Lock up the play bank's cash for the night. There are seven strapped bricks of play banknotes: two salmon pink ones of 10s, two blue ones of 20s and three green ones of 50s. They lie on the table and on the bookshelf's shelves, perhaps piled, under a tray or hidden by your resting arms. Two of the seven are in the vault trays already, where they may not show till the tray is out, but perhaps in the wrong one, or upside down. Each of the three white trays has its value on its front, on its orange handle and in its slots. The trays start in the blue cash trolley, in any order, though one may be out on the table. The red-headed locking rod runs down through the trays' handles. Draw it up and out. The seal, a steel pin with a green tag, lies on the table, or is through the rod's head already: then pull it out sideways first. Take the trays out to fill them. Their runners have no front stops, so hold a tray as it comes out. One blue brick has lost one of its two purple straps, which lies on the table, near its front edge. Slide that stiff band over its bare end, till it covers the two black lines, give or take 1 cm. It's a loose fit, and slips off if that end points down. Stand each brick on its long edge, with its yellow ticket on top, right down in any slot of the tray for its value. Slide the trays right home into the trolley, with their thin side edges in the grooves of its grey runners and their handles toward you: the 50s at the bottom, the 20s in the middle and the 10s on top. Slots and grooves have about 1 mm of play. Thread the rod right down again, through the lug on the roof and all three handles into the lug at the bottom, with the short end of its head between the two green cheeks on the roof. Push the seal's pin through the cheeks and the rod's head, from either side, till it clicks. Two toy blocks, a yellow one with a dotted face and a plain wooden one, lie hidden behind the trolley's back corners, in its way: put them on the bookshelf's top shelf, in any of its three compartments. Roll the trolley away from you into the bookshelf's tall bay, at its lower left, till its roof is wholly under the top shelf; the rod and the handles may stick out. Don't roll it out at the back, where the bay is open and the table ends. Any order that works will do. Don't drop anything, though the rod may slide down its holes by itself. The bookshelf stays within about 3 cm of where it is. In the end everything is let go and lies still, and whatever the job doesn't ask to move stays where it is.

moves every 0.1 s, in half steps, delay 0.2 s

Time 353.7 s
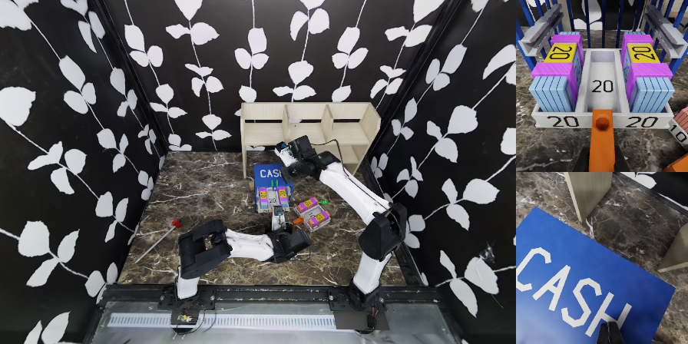C550 R530666391468582547584502554002 L523695354495538592600497507016

R506510497 L510496525501506499490
R506510497 L508496521
R506510497 L507498522
R506510497 L507496519
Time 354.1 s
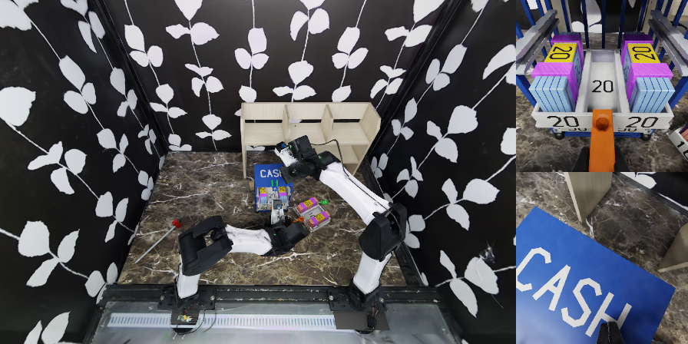C550 R530666391468582547584502554002 L523695360495538592600498507016

R506510497 L505498518499504499490
R506510497 L506498514
R507510495 L505498515
R506510497 L502498518
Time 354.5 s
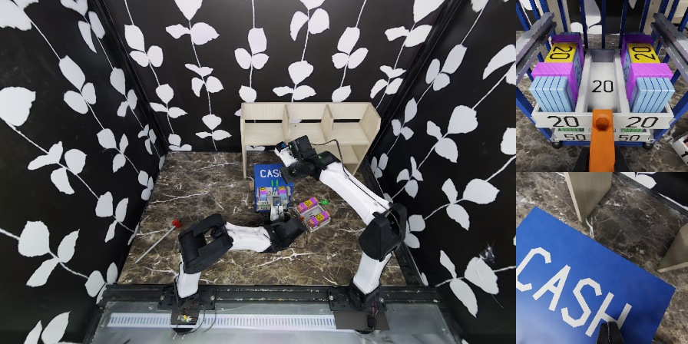C550 R530666391468582547584502554002 L522696363495538592600497506016

R506510497 L501500517500502500490
R506510497 L502498513
R506510497 L502500510
R506510497 L502500510
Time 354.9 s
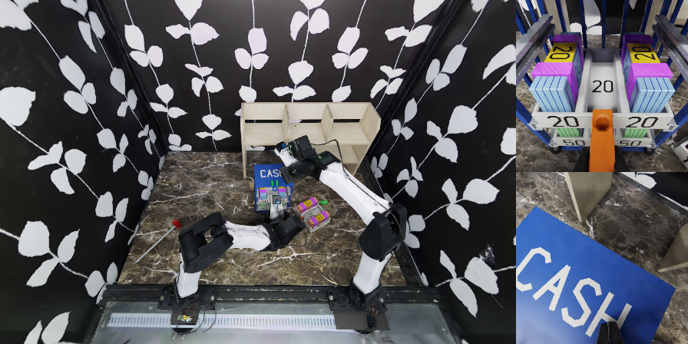C550 R530666391468582547584502554002 L522695365495538592600497506016

R506510497 L503498508
R506510497 L503500508
R506510497 L503498508
R507510495 L503498508
R506510497 L503498508
R506510497 L503500508
R506510497 L503498508
R506510497 L503498508
R506510497 L503498508
R506510497 L503498508
R506510497 L503498508500502500525
R506510497 L503498508500502500525
R506510497 L505498507499502499521
R506510497 L526504489496510496500
R507510495 L526508483494512497500
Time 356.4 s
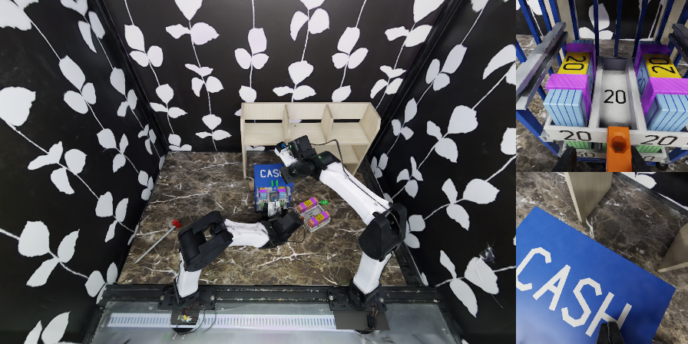C550 R530666391468582547584502554002 L519695368491536593599498511040

R506510497 L523510483494510497500
R506510497 L519510488496510499500
R506510497 L516510488496508499500
R507510495 L512498465496506499500
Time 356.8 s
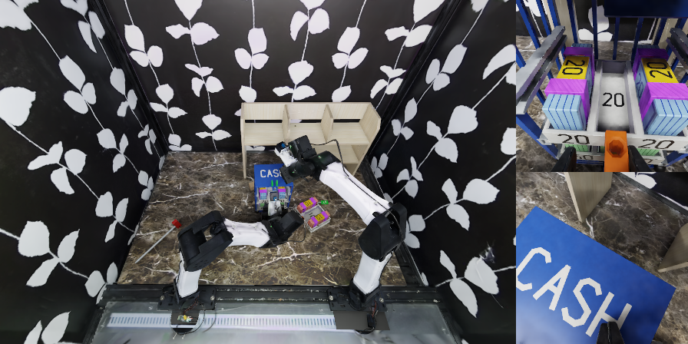C550 R530666391468582547584502554002 L520694368491536593599498510040

R506510497 L508484440
R506510497 L503480443
R506510497 L504462445500510500500
R506510497 L506442452504518498500
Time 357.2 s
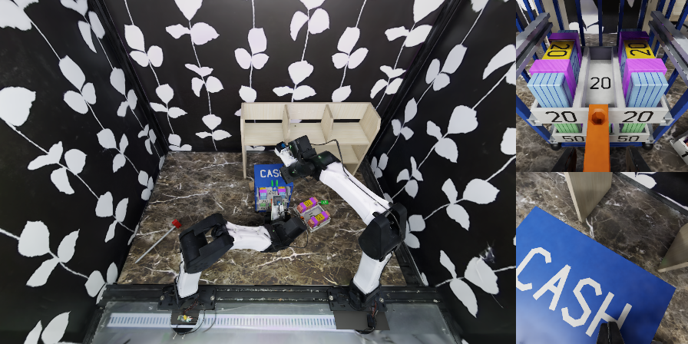C550 R530666391468582547584502554002 L524696362496539592600500504040

R506510497 L518434459507528493500
R506510497 L528442466507536490500
R507510495 L541460472507544490500
R506510497 L546470476505550491500
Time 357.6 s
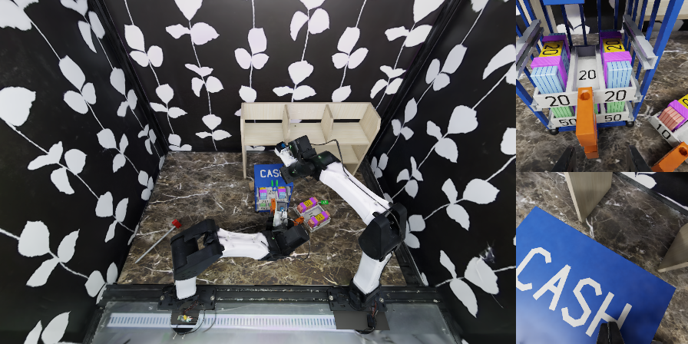C550 R530666391468582547584502554002 L527690354507539592600499493040

R506510497 L539482481505550491500
R506510497 L535486486505548491500
R506510497 L531490490507544490500
R506510497 L528490496507542490500
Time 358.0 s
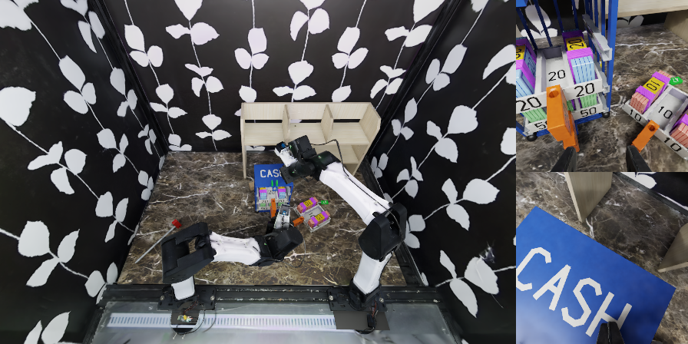C550 R530666391468582547584502554002 L531691350528539588596498471040

R506510497 L525490499507540490500
R506510497 L527490500506538487500
R506510497 L527496500506540487500
R506510497 L527502500507540490500
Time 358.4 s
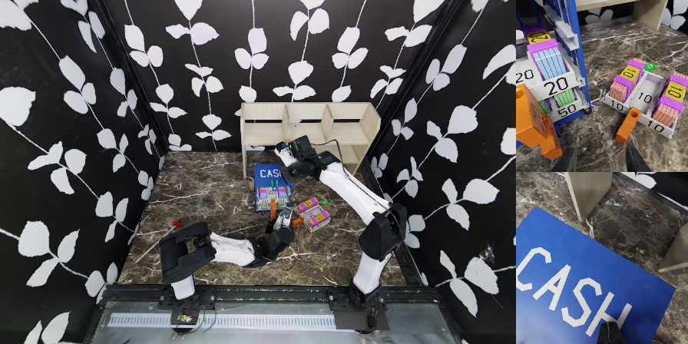C550 R530666391468582547584502554002 L534694348544539580588498452040

R506510497 L527514500507540493500
R506510497 L525520499505540494500
R506510497 L524524497505540494500
R506510497 L524522497505540494500
